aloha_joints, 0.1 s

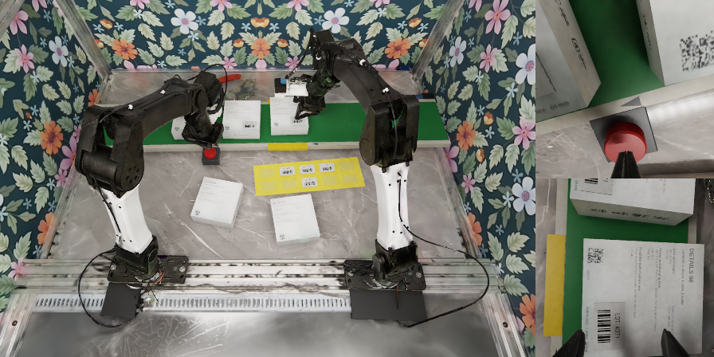R joints 19 132 125 -68 -22 -74, 461 -85 118, 8 43 -90, 99 7 13, 54. L joints -19 108 80 -56 0 -6, 353 179 70, 10 -2 -99, -26 -97 -1, 0. Camera -180 -17 838, 48 2 -88, 3 -100 -1
[-0.337, 1.883, 1.405, -0.972, -0.005, -0.105, 0.00, 0.323, 2.301, 2.185, -1.186, -0.379, -1.291, 0.58]

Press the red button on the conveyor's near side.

[-0.337, 1.883, 1.405, -0.972, -0.005, -0.105, 0.00, 0.315, 2.304, 2.205, -1.244, -0.383, -1.298, 0.60]
